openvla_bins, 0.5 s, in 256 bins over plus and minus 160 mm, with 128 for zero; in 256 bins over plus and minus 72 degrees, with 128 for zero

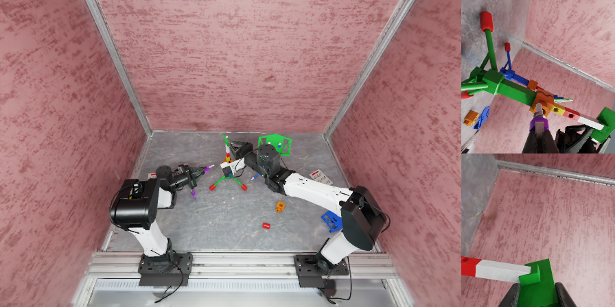R 4 -31 753, -70 -50 51, -15 -60 -79, 33. L -122 75 850, 82 -37 43, -17 -88 -44, 6. Camera 863, 3 -63 -78

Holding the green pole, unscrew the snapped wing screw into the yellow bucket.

125 125 125 124 130 125 55 85 116 131 133 104 132 0
